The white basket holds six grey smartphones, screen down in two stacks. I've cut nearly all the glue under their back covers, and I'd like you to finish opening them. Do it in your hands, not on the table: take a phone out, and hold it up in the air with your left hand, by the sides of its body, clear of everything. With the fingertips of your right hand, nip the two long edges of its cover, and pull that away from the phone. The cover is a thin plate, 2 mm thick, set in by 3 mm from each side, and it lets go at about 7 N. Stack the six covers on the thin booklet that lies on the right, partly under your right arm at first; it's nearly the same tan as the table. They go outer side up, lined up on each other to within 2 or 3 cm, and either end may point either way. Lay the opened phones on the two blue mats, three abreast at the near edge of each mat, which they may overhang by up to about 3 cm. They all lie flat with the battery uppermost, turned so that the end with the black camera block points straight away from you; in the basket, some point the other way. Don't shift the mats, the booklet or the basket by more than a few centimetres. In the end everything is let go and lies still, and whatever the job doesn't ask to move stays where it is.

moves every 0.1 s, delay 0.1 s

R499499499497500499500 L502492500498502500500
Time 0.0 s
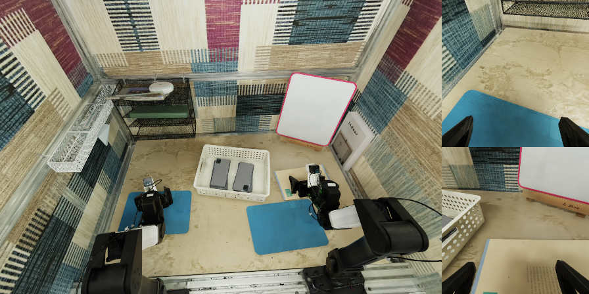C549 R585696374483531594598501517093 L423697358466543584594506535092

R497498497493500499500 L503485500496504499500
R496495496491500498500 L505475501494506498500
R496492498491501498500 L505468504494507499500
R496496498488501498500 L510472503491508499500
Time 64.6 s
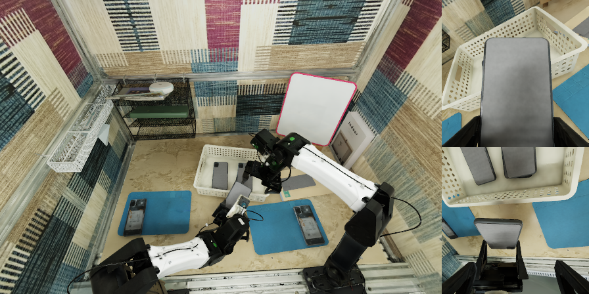C549 R526669343467594501590532469091 L508689336519546587586535463076

R469525502501506503500
R477523505501505503500
R483520508502504502500
R486519508502503502500
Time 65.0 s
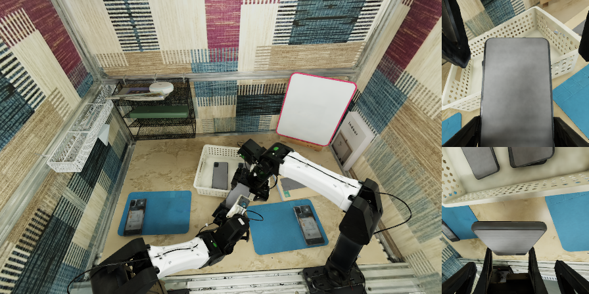C549 R518677341466594500588532465091 L508689336519546587586535463076

R489513506502502502500
R492507505502502501500
R495501505502502501500
R496500504
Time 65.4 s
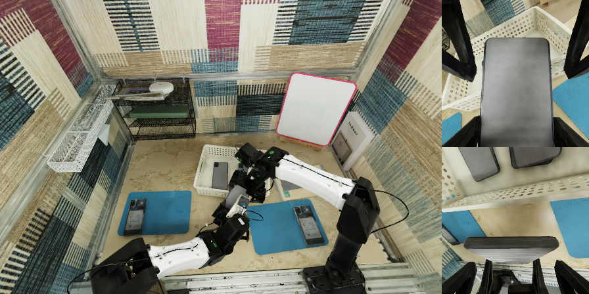C549 R515681342465594501587533464091 L508689336519546587586535463076

R497500504
R498500503
R498501502
R499501502
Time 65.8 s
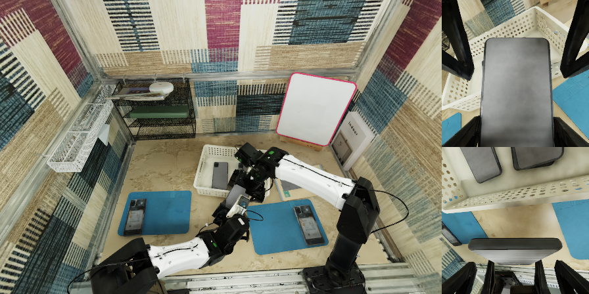C549 R515681343464593502587534463091 L508689336519546587586535463076

hold
hold
hold
hold
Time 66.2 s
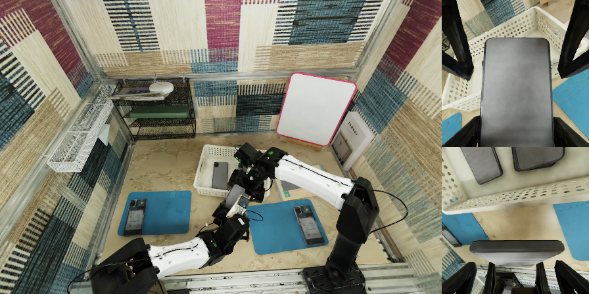C549 R515681343464593503587534463091 L508689336519546587586535463076

hold
R501500500500500500482
R501502499500500500482
R501502499500500500489
R502501499
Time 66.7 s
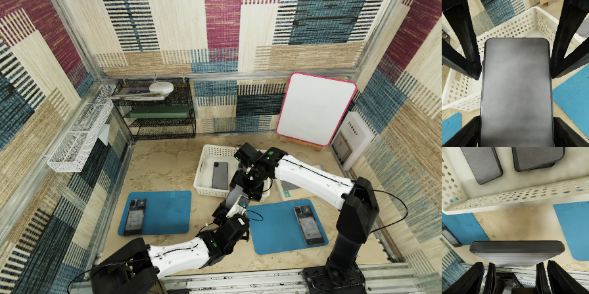C549 R515682343464593503587534463073 L508689336519546587586535463076

R501501500
R501501501
R501503502
R501503502
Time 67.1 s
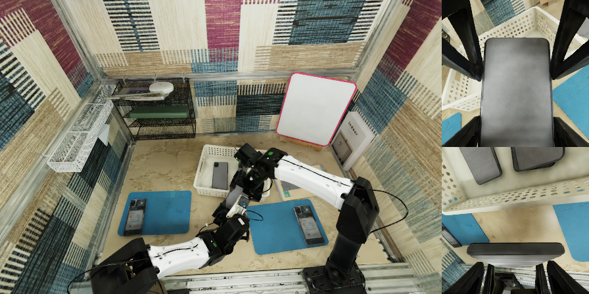C549 R515682343464593503587534463073 L508689336519546587586535463076

R501503501
R500503501
R501503500
R500502500
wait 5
R500501500499500499487
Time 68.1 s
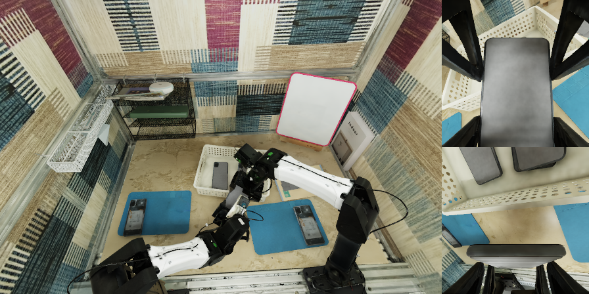C549 R514682343464593503586534463073 L508689336519547586586535462076

R500501500500500499487
R500500501500500500491
R500500501500500500492 L501498501
R501500501500500500492 L501498501
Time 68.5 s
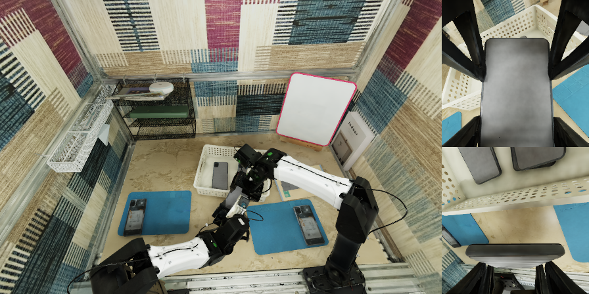C549 R514683343464593502587534463068 L508690335518547586586535462076

R501497499499501498490 L500500502
R501494498498502497490 L500502503
R502491497497503494490 L500504503
R503490496496505492490 L500506503
R504490495494506491490 L500508503
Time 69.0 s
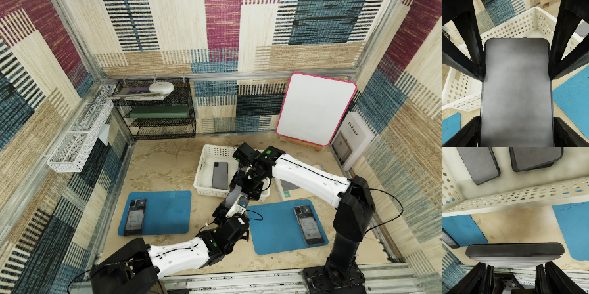C549 R514682344468595501588531463068 L508689336519546587587534463076

R504490493493507491490 L499510502
R504490492493507492490 L498512501
R504489491494506494490 L497512500
R504489492495505495490 L496513499499501502490
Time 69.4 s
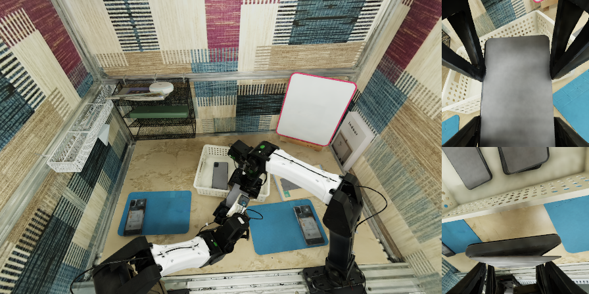C549 R515681344477597499588521458068 L509689337520545587587533464076

R504489493496504496490 L494515498498501503490
R506487496497503499506 L492518496498500503490
R509485499 L489521493497500504490
R515479508500500503500 L485527487497501505490
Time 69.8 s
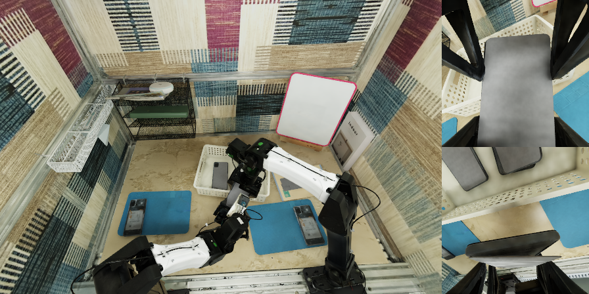C549 R515679344479598497588517455068 L509688337521543588588531464076

R520473516502498506500 L481531482497501506490
R533466527505499505500 L482525473496500506490
R540459532507498505500 L485514468497500504490
R548460530506502504500 L502505470493500501490
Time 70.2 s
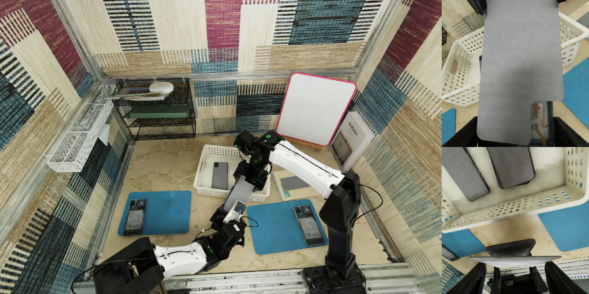C549 R522675352478598499587519454068 L506694332522545587586533461076

R555467526504506503500 L511507476488499501490
R560484518498512502500 L524515482482499503490
R567493519496519501500 L532521484478500504490
R568501516494523501500 L543524481473502503490
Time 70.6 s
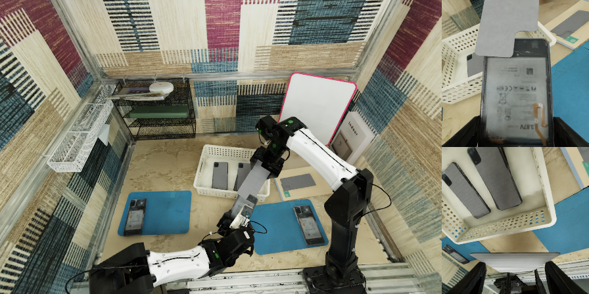C549 R539670362475597501581521445068 L515691326527550582587525457076

R564506513492524502500 L548527477470503503490
R560506512492524503500 L551531475468504503490
R557505512492525504500 L551535473466505504490
R556508512490526505500 L533548479471504507490
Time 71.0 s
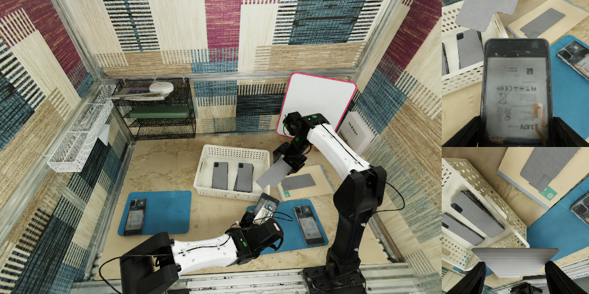C549 R562675369477597500564515424068 L537691323535565568586508449076

R555514512488526505500 L517557485477503508490
R554517513487526505500 L500562490484502510490
R553514513488526505500 L494560495489501510490
R546515511490523506500 L493546499493500507490
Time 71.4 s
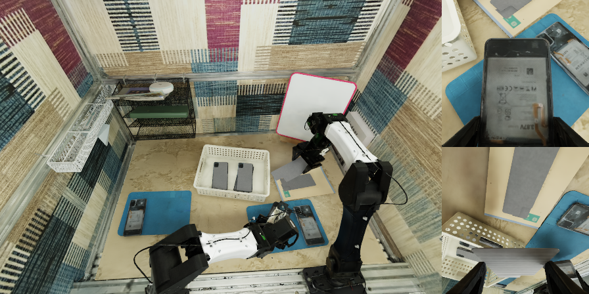C549 R582682376475597497540507408068 L547703320536577553583499445076

R540520508490520507500 L493535502496499504490
R525529503492514509500 L492524501497499503490
R514534501494509510500 L490521499497499504490
R505536499497505511500 L487521497496499506490
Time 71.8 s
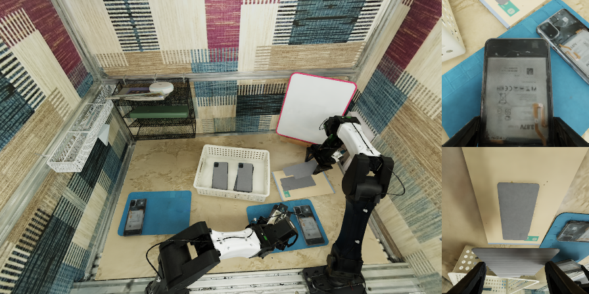C549 R597692379469595493521499402068 L549708321537577552583498445076

R502539500498502511500 L484523496496499507490
R500533502500501510500 L483524495496499508490
R499527503501500508500 L483524495496499508490
R497519502502500507500 L484522496496500508490
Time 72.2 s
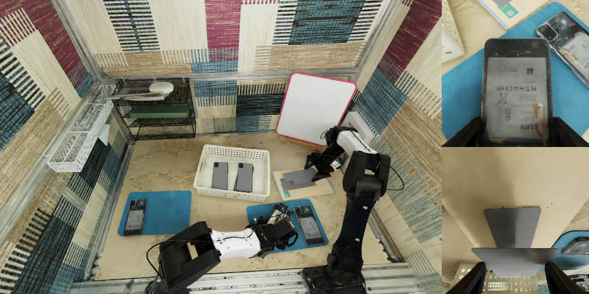C549 R599705379462592490518497402068 L549709321537577552583498445076

R496515501502500506500 L488515497497500506490
R497512500501500505500 L492507498498500504490
R497511499500501504500 L497502498
R497505498500501503500 L499500498
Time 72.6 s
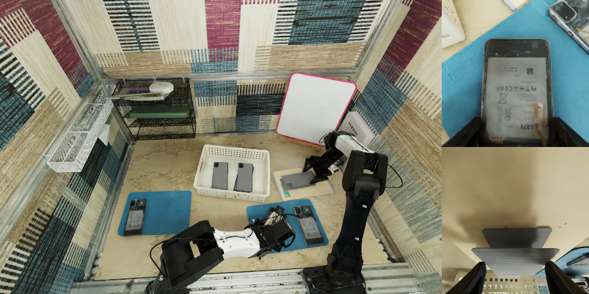C549 R599712379460591491519499402068 L546714320532581550584501445076

R496501497500501503500
R497497497499501503500
R496496497499501503500
R496495496499501504500 L501498500
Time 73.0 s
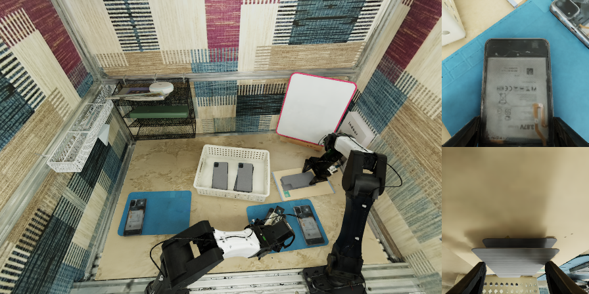C549 R599714380460591492519500402068 L545714320531581549584501445076

R496495496499501504500 L501498500
R497495496499501503500 L501498500
R498496496 L501498500
R498497496 L501498500
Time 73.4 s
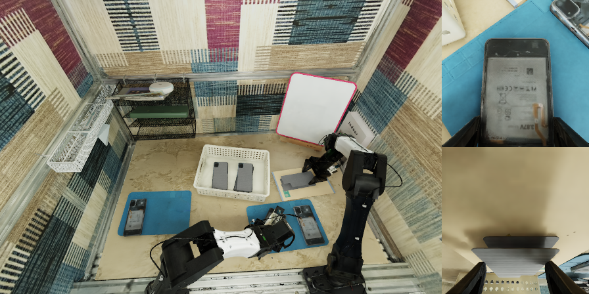C549 R599713380458591493518500402068 L545714320531581549584501445076

R499497496
R499497497
R500497499
R501497500
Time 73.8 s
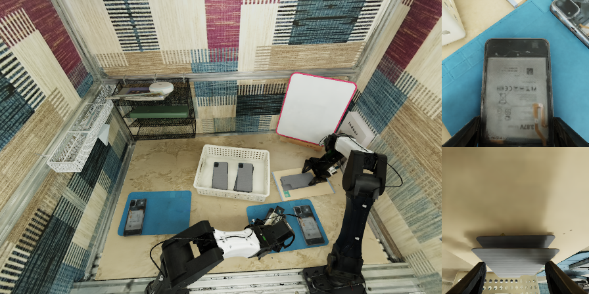C549 R598713379457590491518499402068 L545714320531581549584501445076

R501497501
R501497501
R501497502
R500497501
R500497501
R500497501
R500497501
R500498501
hold
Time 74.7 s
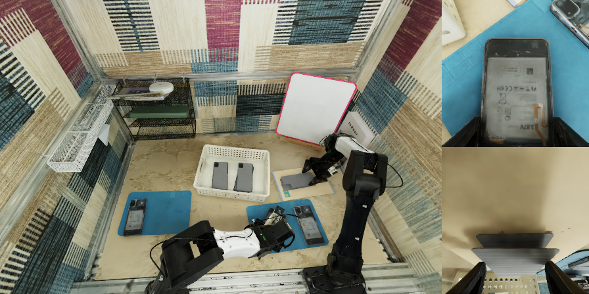C549 R598713379457590491518499402068 L545714320531581549584501445076

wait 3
R500504500500500499500 L501504501
R499507499500500497500 L501509501
R499507499 L501510500
R500505501501500497500 L501511500
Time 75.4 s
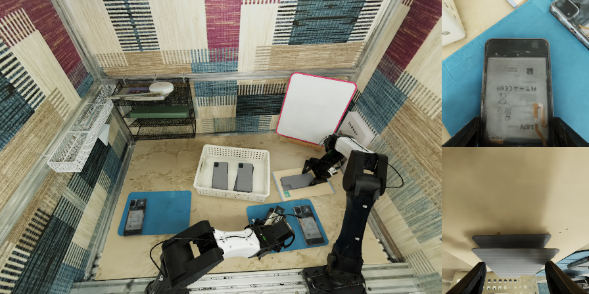C549 R598713378457590491518498402068 L545714320532581550584501445076

R501503504502500497518 L499512499500500500514
R501501505502500498518 L498512499499500501510
R500501504501501498512 L497512499499500502507
R500501504 L495514498498500503500
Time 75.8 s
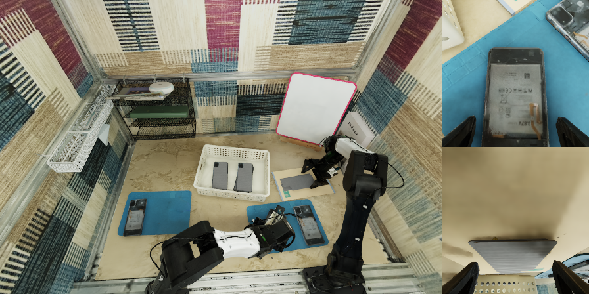C549 R599714377458590491518499402085 L547713321534579551584499445087

R500501503 L495514497498500503500
R500501503 L495514497498500503500
R500501502 L495514497498500503500
R499483502502500494506 L495494497498500503500
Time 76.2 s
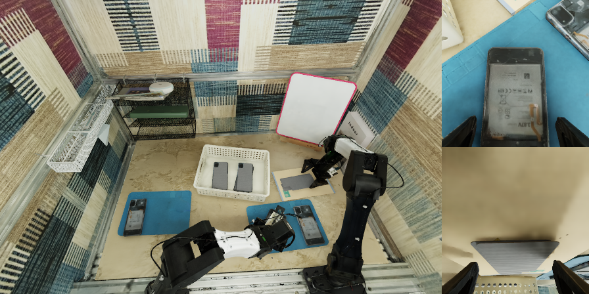C549 R599714378459591492517499402085 L546715321533580550584499445086

R498465502503500488506 L497472498
R494453495505491484500 L486457507500497501506
R492448489505483482500 L478444517501493498506
R490465473505464484500 L462445529501488497500
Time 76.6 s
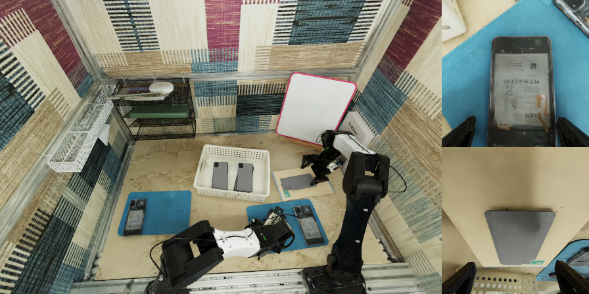C549 R596705378469595495522502402091 L543713320529582549584502446089

R490484461504448486500 L450456537500484498500
R488499451503435488500 L441468537499483500500
R487505450503429489500 L437477533498483501500
R485504456506425492500 L437479530498484501500
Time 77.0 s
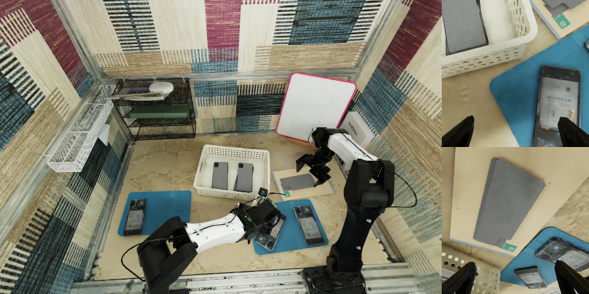C549 R591698367486598491564502423091 L529700333523581554592500461091

R483501463509423494500 L439477531499484500500
R481501468510422497500 L440475531499484500500
R479502471510422499500 L440475531499485500500
R477505473508422500500 L445477536499486500500
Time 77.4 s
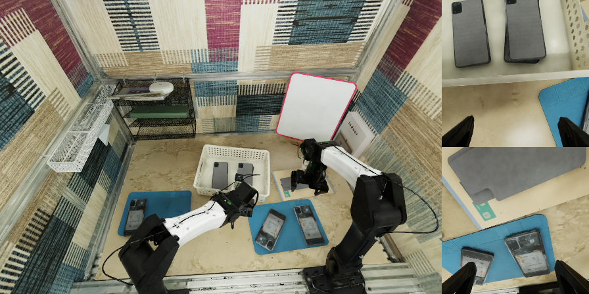C549 R584697351498600491599501488091 L509696345511582556598501480091

R474507474507422501500 L452477542500488500500
R471508475505422502500 L472479553501493499500
R469509474503422502500 L489486562
R467509475502422502500 L501500565
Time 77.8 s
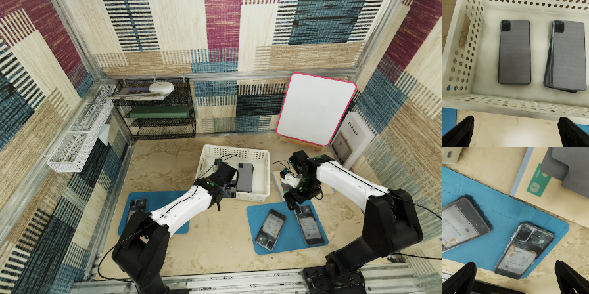C549 R575698341501600497580501560091 L494691361503582558600500496091

R466510475501423501500 L504507563498503501500
R464511475500423501500 L504519552498504501500
R463512475500423500500 L503527543499503501500
R461513476500424500500 L503534528500503501500
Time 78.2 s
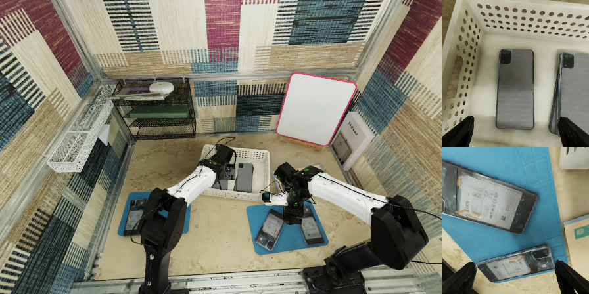C549 R563701332501600499515501599091 L495697381502583556600500496091

R460514477500424500500 L504534523501503500500
R467517482499431500500 L504523518503503499500
R475522486498438499500 L504514515504502498500
R487527492497451498500 L502502512504501498500
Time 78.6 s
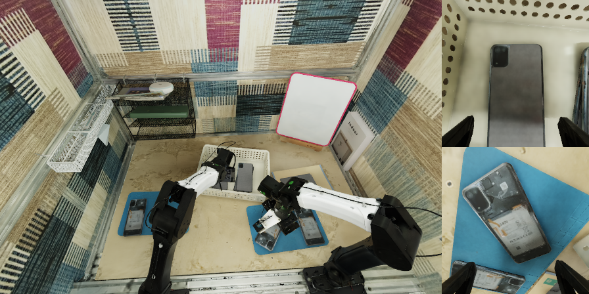C549 R550703325500600502445498583091 L495710386502584554600501495091

R494529496498461498500 L501498508503501499500
R498522499498474499500 L500498505
R498515499498484499500 L499499503
R498510500498491499500 L499500503
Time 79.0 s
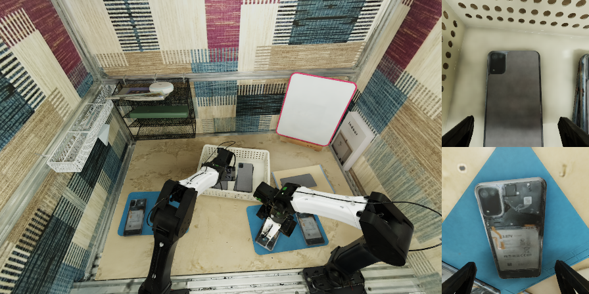C549 R548708324500600502420499560091 L496710388503583556600500494091

R500509498497494498500 L499500503
R501509497497496498500 L499500502
R502509497497497498500 L499499502
R501508497497498498500 L500498501
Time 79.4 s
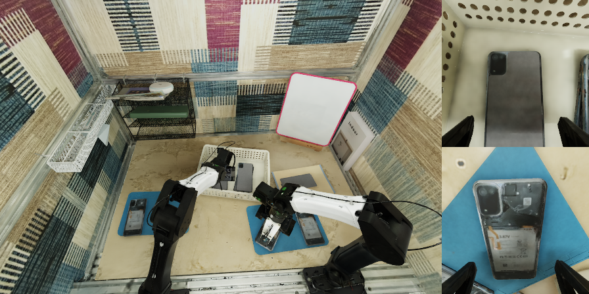C549 R547709324500600502417499556091 L496711388503583556600501494091

R501505497498499499500 L501498501
R500502498 L501498501
L501498501
L501498501
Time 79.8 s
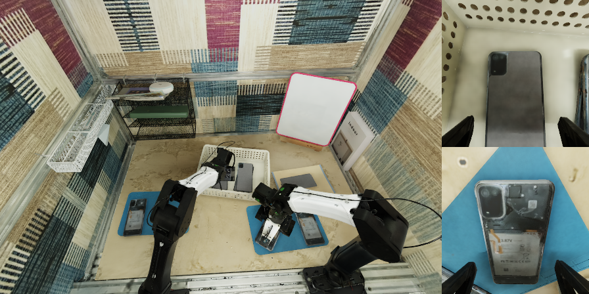C549 R547711324501600500416501555091 L495711388503583556600501494091

L501498501
L501498501
L501498501
L501498501
L501498501
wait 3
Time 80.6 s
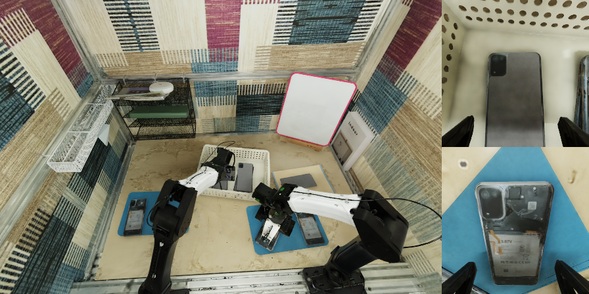C549 R547711324501600500416501555091 L496710389503583556600501494091

hold
R501503500 L499505497
R501507501 L498509494500499500500
R501506501 L498509494
R499508502 L497513492
R499509503 L498512494
R499511503 L498513494
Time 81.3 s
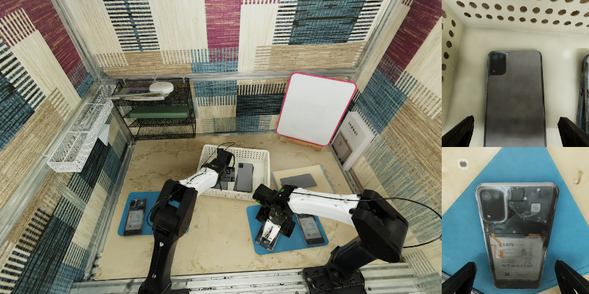C549 R548712323501600500416501555091 L495712388503582557600500494091

R499510503 L498514494
R499510503 L498516494
R499510503 L498517494
R499509502 L498517494
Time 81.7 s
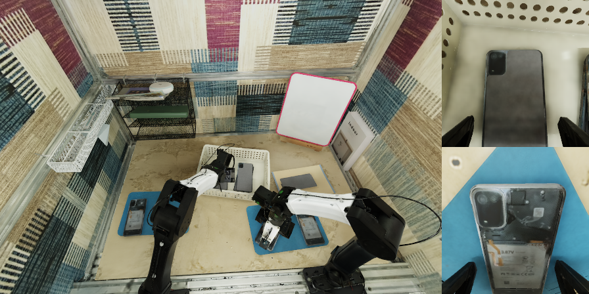C549 R548715323501600500416501555091 L496713388504582557600500494091

R499506503 L497515493
R499504503 L497512494
R499502503 L497510494
R500502502 L498509494
